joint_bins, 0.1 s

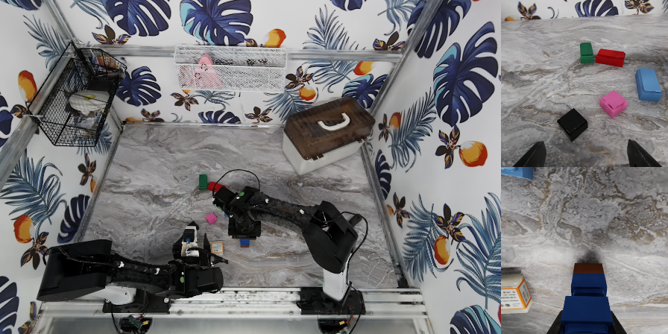R joints 55 108 78 -61 -1 55, 194 -23 68, -3 1 -100, -1 -100 -1, 31. L joints -83 79 20 -12 -70 -69, 182 143 80, 94 4 -34, 3 -100 -4, 68. Camera -123 -25 946, 57 -2 -82, 1 -100 2

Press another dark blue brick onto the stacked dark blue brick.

128 128 128 128 128 128 66 128 128 128 128 128 128 186
